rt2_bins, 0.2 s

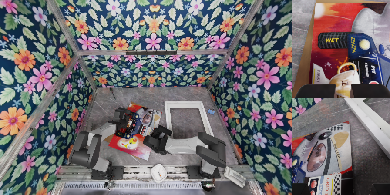R 239 0 38, 85 -3 -52, -29 -86 -42, 26. L 326 219 18, 59 -22 -78, -34 -94 1, 0. Camera -103 47 903, 63 1 -78, 0 -100 -1

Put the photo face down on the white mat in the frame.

0 128 128 127 127 128 128 167 127 128 128 128 128 128 255
